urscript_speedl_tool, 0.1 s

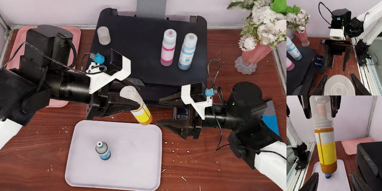R 49 555 241, -99 7 12, 13 9 99, 52. L -21 464 237, 93 38 2, 3 -4 -100, 36. Camera 830, 0 89 46, 100 0 0

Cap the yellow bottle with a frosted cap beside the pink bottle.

speedl(in_tool([-0.017, 0.015, -0.016, -0.31, -0.20, 0.25]), a=5) # right
rq_move(127) # right
speedl(in_tool([-0.004, -0.148, 0.042, 0.34, -0.11, -0.15]), a=5) # left
rq_move(202) # left
